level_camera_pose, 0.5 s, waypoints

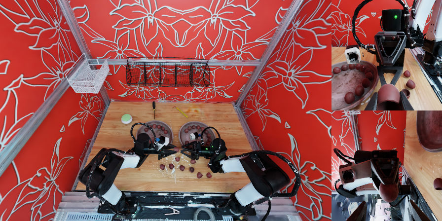R 102 700 332, -100 1 10, 1 100 -3, 51. L 52 701 332, 100 7 -1, -1 -2 -100, 29. Camera 861, 0 75 66, 100 -1 0
R525675333400501510501600497051 L513675333600507499499498400029

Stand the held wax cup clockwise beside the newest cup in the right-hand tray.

R519676333400502502502600497052 L513675333600507499499499400023
